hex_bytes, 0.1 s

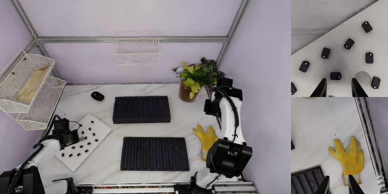R 347 692 459, 8 96 28, 96 0 -28, 28. L -418 857 386, -16 89 43, 93 -1 38, 33. Camera 905, 0 77 63, 100 0 0

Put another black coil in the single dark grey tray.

800800800800800800B687FE80A7FB7F9804806A3F
